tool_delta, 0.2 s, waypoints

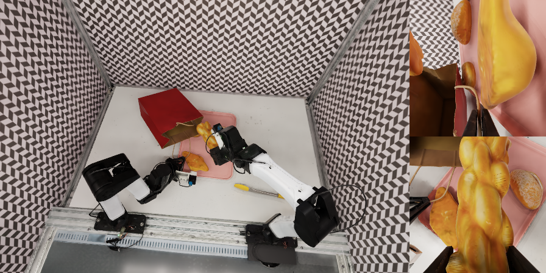R 63 819 413, -34 81 48, 87 7 49, 59. L -91 917 420, 49 34 80, -12 94 -33, 4. Camera 975, 1 86 51, 100 -1 0

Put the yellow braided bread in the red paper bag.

R518476466506488506471 L508451499522503496497
